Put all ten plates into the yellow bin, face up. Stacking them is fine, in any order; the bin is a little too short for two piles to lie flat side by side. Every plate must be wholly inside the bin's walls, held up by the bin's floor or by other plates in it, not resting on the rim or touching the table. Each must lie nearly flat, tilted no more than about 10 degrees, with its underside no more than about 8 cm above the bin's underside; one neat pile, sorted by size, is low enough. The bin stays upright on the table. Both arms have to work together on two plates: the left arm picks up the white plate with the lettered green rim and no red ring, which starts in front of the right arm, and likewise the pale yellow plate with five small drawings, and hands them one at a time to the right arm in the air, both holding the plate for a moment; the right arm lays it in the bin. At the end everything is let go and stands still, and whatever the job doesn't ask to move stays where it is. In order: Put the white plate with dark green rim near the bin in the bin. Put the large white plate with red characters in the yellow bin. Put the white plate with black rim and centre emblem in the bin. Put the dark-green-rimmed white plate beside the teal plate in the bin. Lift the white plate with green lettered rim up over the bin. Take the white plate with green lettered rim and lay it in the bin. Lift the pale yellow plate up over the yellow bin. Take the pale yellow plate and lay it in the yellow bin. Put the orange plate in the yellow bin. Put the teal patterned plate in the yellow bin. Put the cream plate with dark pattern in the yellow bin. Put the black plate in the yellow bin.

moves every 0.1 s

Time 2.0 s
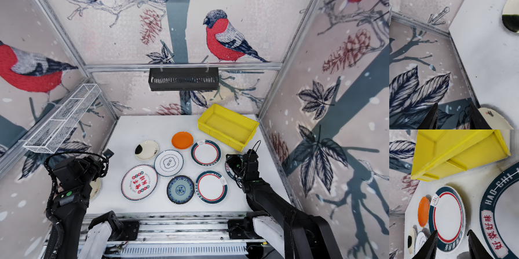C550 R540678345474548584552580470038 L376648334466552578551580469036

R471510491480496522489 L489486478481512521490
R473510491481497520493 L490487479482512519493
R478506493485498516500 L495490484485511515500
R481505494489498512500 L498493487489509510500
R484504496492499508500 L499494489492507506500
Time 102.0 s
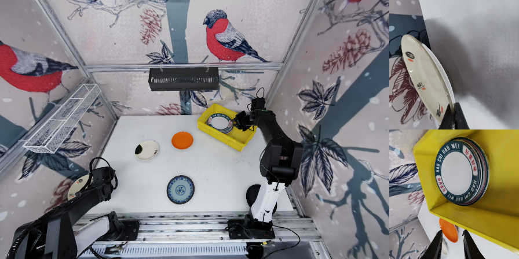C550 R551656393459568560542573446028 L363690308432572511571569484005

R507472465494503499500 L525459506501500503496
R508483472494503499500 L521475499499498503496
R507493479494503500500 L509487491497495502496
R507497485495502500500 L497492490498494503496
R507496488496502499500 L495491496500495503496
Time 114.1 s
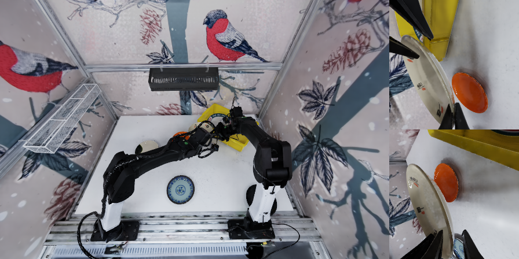C550 R519664374429564530560577478023 L502663370509571570482570431005

R503498504501502498474
R503498504501502498480
R502498503501502498494
R503498504502501498500
R503497504502501498500
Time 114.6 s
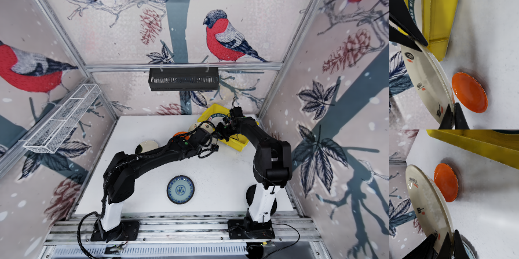C550 R519664373429564530559577476005 L502663370509571570481570431005

R503498504502501498500
R502498504502501498496
R502497504502501498496
R502498504502501498496
R502497503
R502497503
R502497503
R501497503
R501497503
R501498503
R501498503
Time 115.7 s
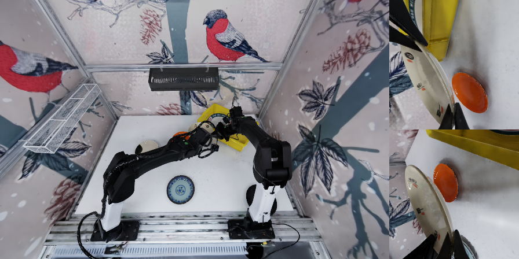C550 R519664374430564530560576476005 L502663370509571570481570431005

R500498502
R500498502
R500498502
R500498502
R500498502
R500498502
R500498502
R500498502
R500498502
R500498502
R500499502
R500499501
R500499501
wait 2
L501500499499501500527
L501501499499501500527
L501501499499501500519
R496498492496498504497
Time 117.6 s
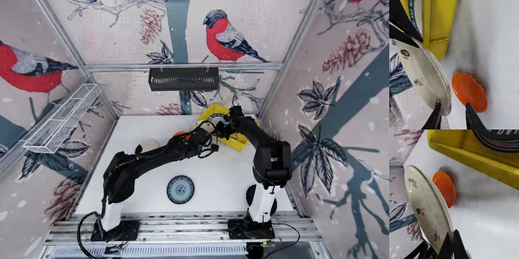C550 R520665377434566535563575479005 L502663370509571570481570431030

R495498490495498505497
R495498490495498505496
R495498491496498504497 L500497498
R496498493497498504497 L499494495
R498499495498499502497 L497487488
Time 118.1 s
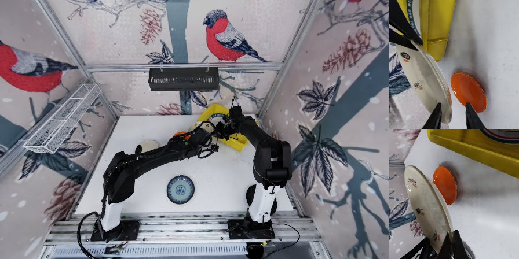C550 R519664375431565532561576478005 L502664369509572569481569430030

R499499497 L495480482
L487475474
L479475469
L466487471501498501500
L459496477501496501500
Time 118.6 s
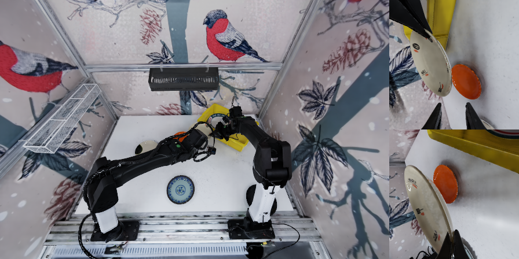C550 R519664374430565531561576478005 L496655359511572569481569431030

L456503481502495501500
L457504485503495500500
R507500507500503500497 L458500487505495498500
R513500515500506501497 L457497490506494497500
R518500521500508501497 L457495491506493497500
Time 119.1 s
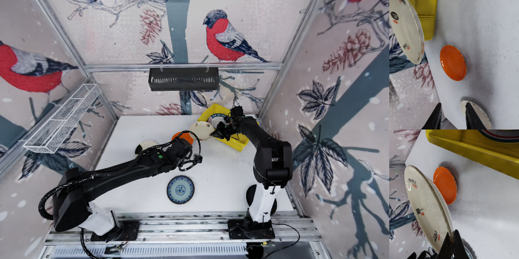C550 R521664375431565533560576476005 L479657350508572569482569430030

R521500528500512501497 L457496491506493497500
R522502533500515501497 L457498490506494498500
R523508535499517501497 L456500489506494498500
R525513538498519500497 L456500489505494499500
R527515540498520499497 L456500489505494499500
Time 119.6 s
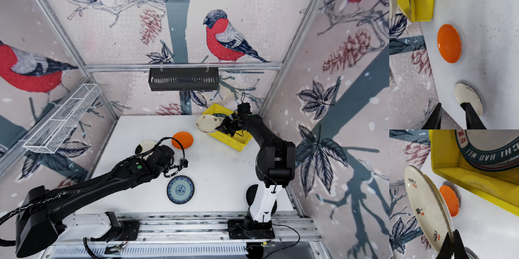C550 R529660384436562545553578467005 L462656343506569572488572432030

R528515541498520498497 L457501489505495500500
R529513541499521498497 L456503488505495501500
R530512542499521498497 L456503488505496501500
R530513541499522499497 L456503487504496501500
R530517541499521498497 L456504487504496501500
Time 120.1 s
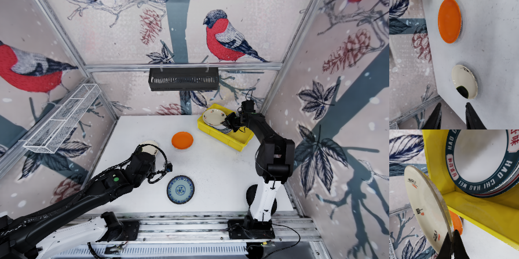C550 R537661396447562558543578455005 L444655338503564577495577436030

R530522540498520498497 L458506485502497502500
R530524540498519497497 L458510483501498503500
R527532536497514497497 L458512482500498504500
R524538530497510496497 L458513481499498504500
R521542526497507495497 L460513481498499504500
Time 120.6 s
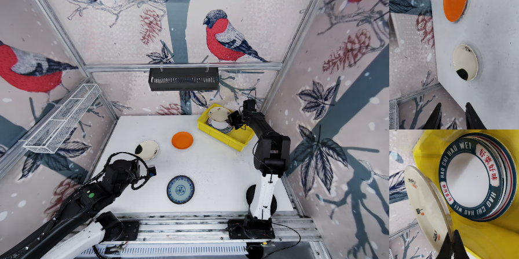C550 R544666406456564563537577447005 L428654332499559580501580441030

R515536519498505496497 L473514486497501504500
R510533516498504496497 L478515487496502505500
R508528513500503496497 L483516489496503504500
R507528513500503495497 L481516489496502504500
R507529512500503495497 L483515490496503504500
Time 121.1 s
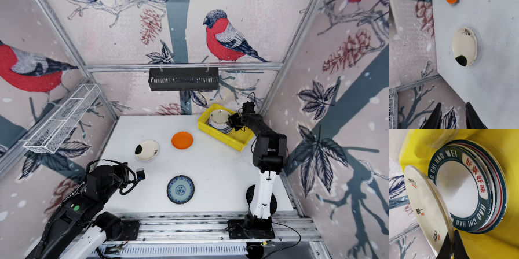C550 R547674408459567562536575444005 L415653327495557582503582443030

R506531511499502495497 L488512492497504503500
R506530509499502496497 L492514493496504503500
R505530508499502496497 L495514494496505502500
R505528508499502496497 L496513495496504502500
R505529507499502496497 L495512496497504502500
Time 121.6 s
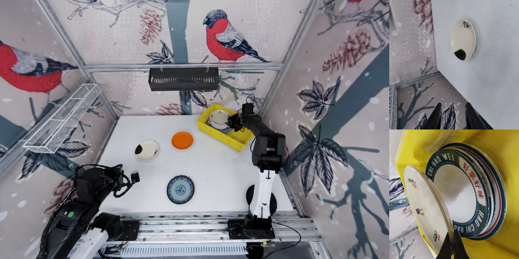C550 R547676409459567563537575444005 L411654325494558582502582442030

R504531506498502496497 L496511496497504502500
R504532505498502496497 L496511496497503502500
R504531504498502496497 L499511497497503501500
R504529504498502496497 L501510498497503501500
R504527504498502496497 L502510499497503501500
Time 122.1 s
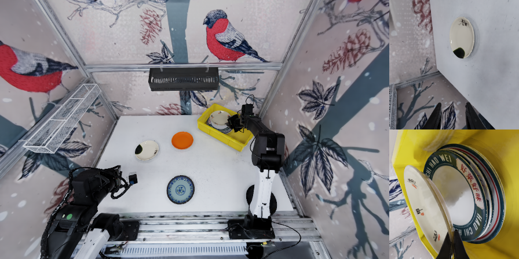C550 R547678410460567563537575444005 L409655324495558581500581442030

R504526504498502497497 L502510499497502501500
R504527504498501497497 L501509500
R504527503498501497497 L500509500
R503524502497501497497 L500508500
R502515501498501497497 L500506500
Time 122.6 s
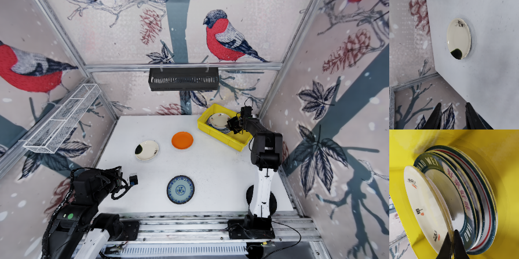C550 R548684410462569562538572442005 L409656324496560580499580440030

R501503502 L500503501
R501496502
R501495502
R500495501
R500495501
R499495501
R499496501
R499496501
R500496501
R500496501
R500496501
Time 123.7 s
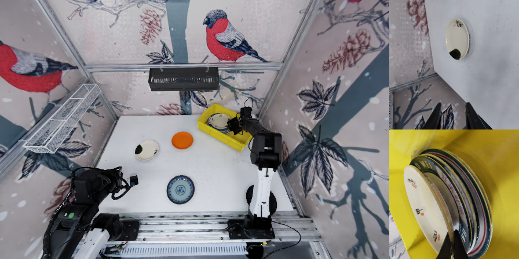C550 R549686410463570562538572442005 L409657324496560580499580440030

R499496501
R500496501
R500496501
R500497500
R499498500
R499498499
R500498499
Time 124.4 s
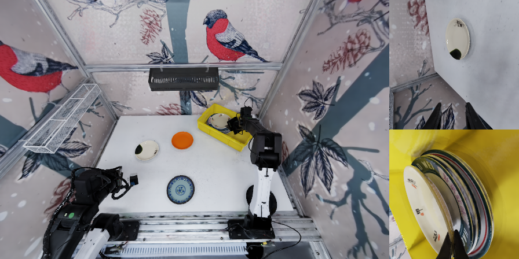C550 R549685411463569562538572442005 L409657324496560580499580440030

R500498499500500501514
R500498499500500501513
R499498500500500501510
hold
hold
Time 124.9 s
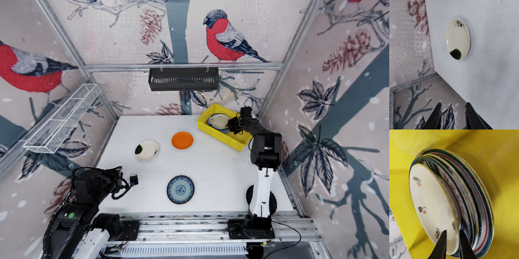C550 R549685411463569562538572442017 L409657324496560580499580440030

hold
R500499500495500496500
R499499500490500493500
R502501498490501493500
R502516491489500494500
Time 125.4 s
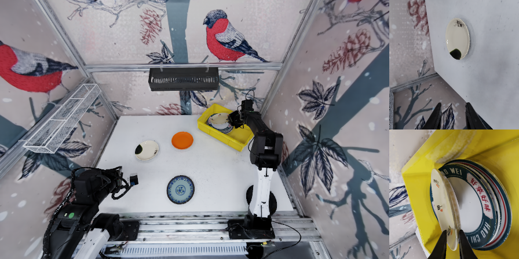C550 R549674415465568564540573445017 L409657324496560580499580440030

R503535481486500496500
R506533480487500497500
R508526482490501497500
R509520481492501497500
R506511479493500497500
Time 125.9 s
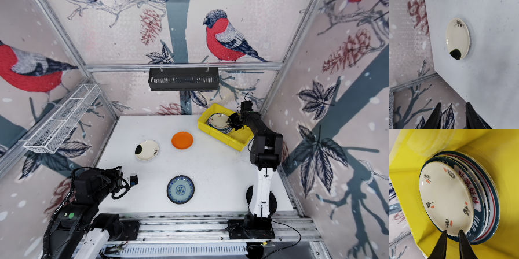C550 R549678410465573558541568439017 L409657324496560580499580440030

R505498480494500497500
R496475479496501497500
R485462477497501497500
R477465474497501498500
R470474473496500498500
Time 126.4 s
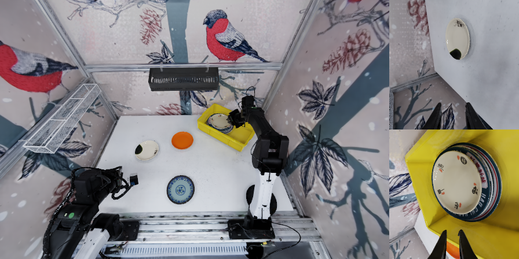C550 R545662405465572560542569442017 L409657324496560580499580440030

R465497471495499499504
R465518469493499499500
R467529470493500499500
R468528476496500499500
R468523480499500499500
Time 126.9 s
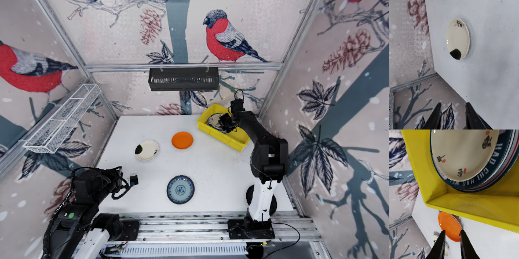C550 R530663394461574555544568441020 L409657324496560580499580440030

R469520482501501499500
R469521483502501500506
R469523483502501500506
R470525484502501500500
R470526484502500500500
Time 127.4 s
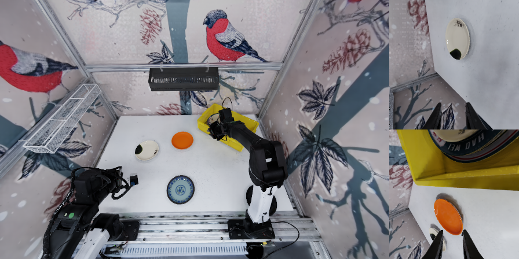C550 R514670384456572554546570444026 L409657324496560580499580440030

R470526484503500500500
R471526485503501500500
R471526485503501499505
R473524486503501499505
R476523487503501499500
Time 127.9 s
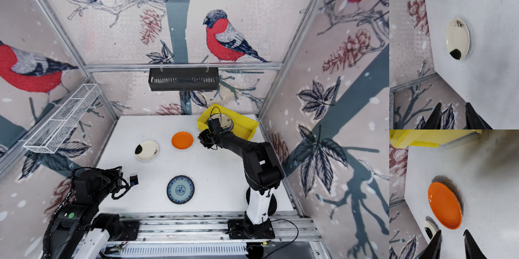C550 R499678376452569553547572449030 L409657324496560580499580440030

R484521490502502499500
R488520493501503499500
R491519494500504498500
R493521493500504498500
R495524492499503497500
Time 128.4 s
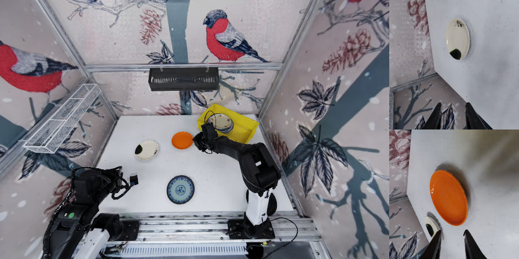C550 R492680373449566556545575452030 L409657324496560580499580440030

R499524493498503496500
R500523495497503496500
R500524494497504496500
R500527493497503496500
R499529492496503496500
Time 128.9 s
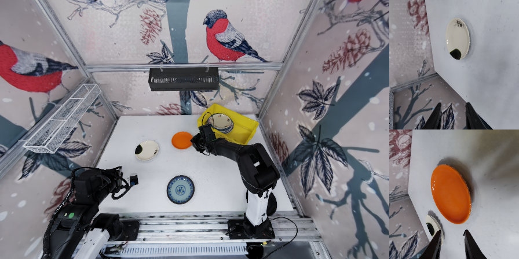C550 R489680372449564557544576453030 L409657324496560580499580440030

R502529492496503495500
R504528494496503495500
R506529494495503495500
R507529495495503495500
R507529495495503495500
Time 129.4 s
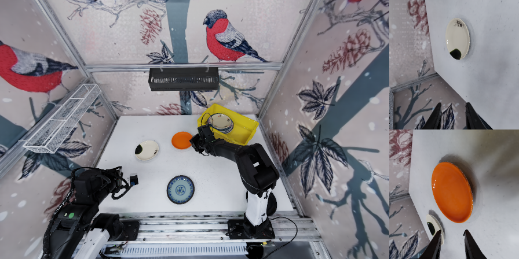C550 R488680372449564557544577453030 L409657324496560580499580440030

R507529495495503494500
R507526494495502495500
R505518496497502496500
R503507498
hold
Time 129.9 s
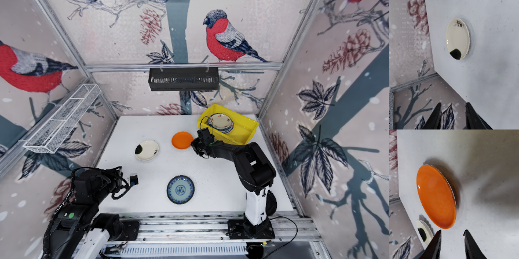C550 R490687370454569556546573449030 L409657324496560580499580440030

hold
hold
hold
R494507504
R490515509
R486520513
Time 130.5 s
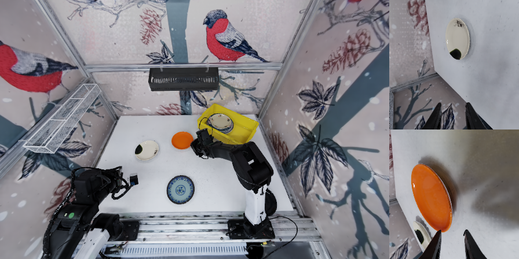C550 R489691370454570554547571448030 L409657324496560580499580440030

R485516516
R485507519503500502500
R485500520504500503500
R487497518504500503500
R490500513503500502500
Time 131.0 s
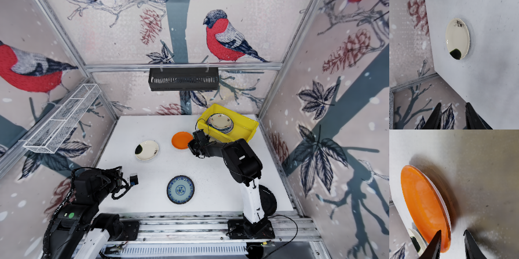C550 R485697375454570555547572448030 L409657324496560580499580440030

R493499509
R495499506
R497501504501500500483
R498502503500500500483
R498501503500500500477
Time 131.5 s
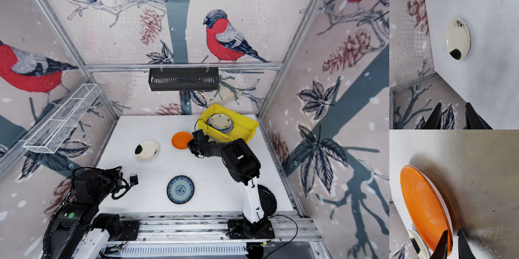C550 R484698376454569555547572449014 L409657324496560580499580440030

R498499503501500501486
R499498503
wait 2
R499492502
R499485502501500501497
R499471501502500502497
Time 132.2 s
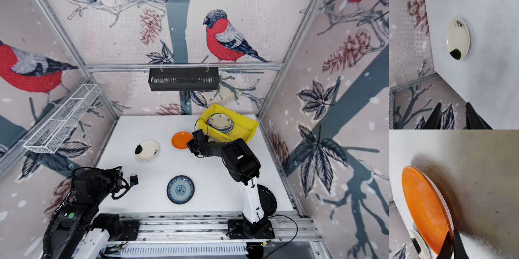C550 R483697376453569556547572449004 L409657324496560580499580440030

R499457501502500503497
R499450501503500503497
R498443504505500504497
R496448508506500504497
R495457508506499504497
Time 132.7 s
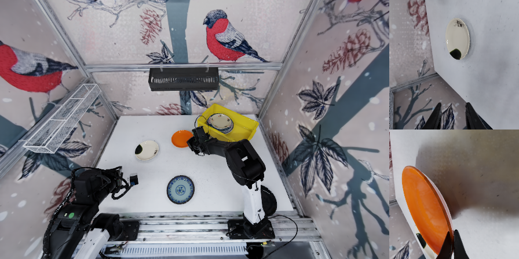C550 R484690375454570554547571448004 L409657324496560580499580440030

R496467507505499504497
R497472505505499504497
R496471506506499504497
R496471507506500504497
R496472507506500504497
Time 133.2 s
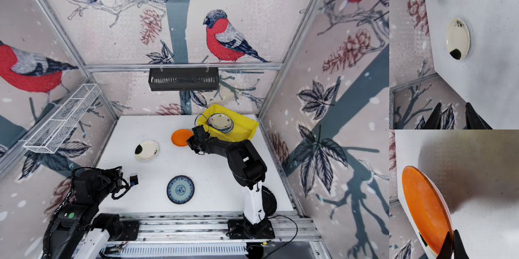C550 R484687375454569555546572448004 L409657324496560580499580440030

R497478506505500503497
R498488505503500502497
R499497503
R500502501
R499502501
R499502500
R500502501
R500502501
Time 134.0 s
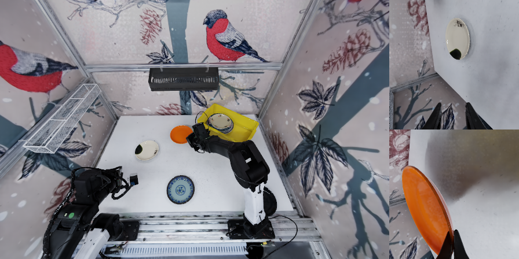C550 R483682377452566558545575451004 L409657324496560580499580440030

R500502501
R500503500
R500503500
R500503500
R500503499
R500503499
R500503499
R500503500
R501503500
R500503500
R510488505
R520474509499501499497
R534462516498503499497
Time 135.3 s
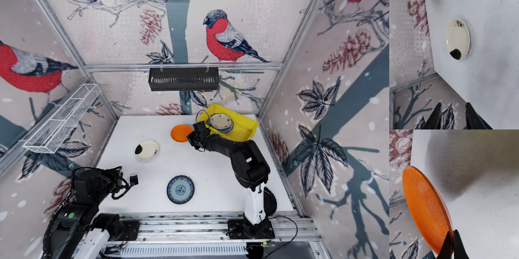C550 R485680379453566558544575450004 L409657324496560580499580440030

R546454520499504498497
R548457517499504498497
R544464512499502499497
R537473508499501499497
R536483506498500499497
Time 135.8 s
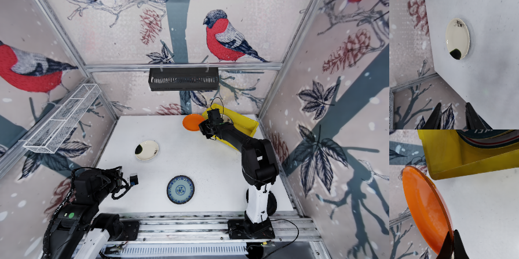C550 R502668390459566562540575447004 L409657324496560580499580440030

R536486508498500499497
R538487511499500500497
R538490513499500500497
R537497513498500500497
R535504513497500499497
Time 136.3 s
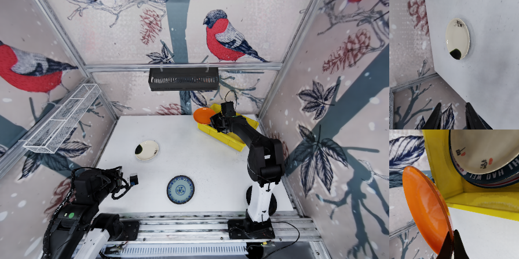C550 R518662398462565566537576446004 L409657324496560580499580440030

R535510513496500499497
R535511512496500500497
R536509513496500500497
R536510513496500500497
R535512514496499499497
